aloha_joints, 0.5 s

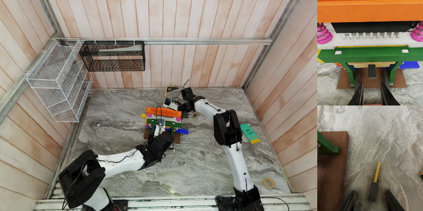R joints 21 143 116 -34 -37 -49, 503 -12 21, 13 70 -70, 98 -20 -2, 45. L joints -54 87 45 4 -37 -25, 315 46 127, 86 -15 -49, -18 -98 0, 26. Camera -123 71 887, 63 -2 -78, -2 -100 0
[-0.944, 1.526, 0.788, 0.071, -0.648, -0.435, 0.28, 0.359, 2.504, 2.018, -0.597, -0.651, -0.847, 0.48]

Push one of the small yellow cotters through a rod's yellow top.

[-0.944, 1.526, 0.788, 0.072, -0.648, -0.435, 0.28, 0.371, 2.534, 2.047, -0.586, -0.625, -0.841, 0.48]
